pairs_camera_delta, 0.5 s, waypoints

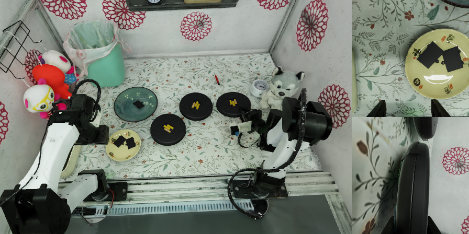R 302 -19 948, -42 -50 76, -19 -77 -61, 30. L -296 89 808, 2 33 94, 100 -3 -1, 52. Camera 832, -2 -55 -84

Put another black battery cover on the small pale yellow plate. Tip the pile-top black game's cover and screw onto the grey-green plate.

R: position x=+0 y=+4 z=+1 rotation rx=-1.5 ry=-0.7 rz=+0.6 grip=-30 | L: position x=+0 y=+0 z=+0 grip=+1
